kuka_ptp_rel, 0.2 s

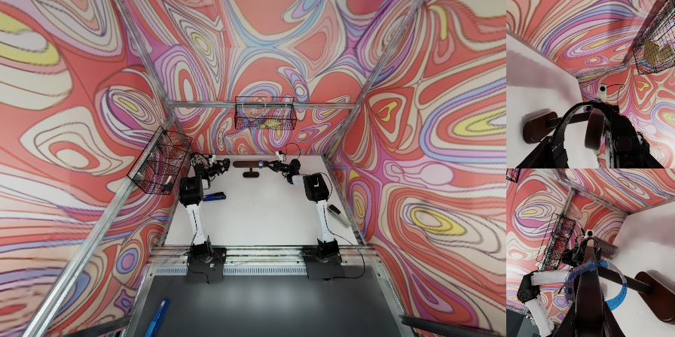R joints 12 146 93 67 -67 78, 527 -38 143, 19 98 9, 42 0 -91, 20. L joints 10 133 72 67 69 -81, 528 242 143, 53 -85 4, -24 -10 97, 64. Camera -108 64 896, 62 0 -78, 0 -100 0

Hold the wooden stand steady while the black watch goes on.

R: GRIP(7.8)
L: GRIP(63.3)
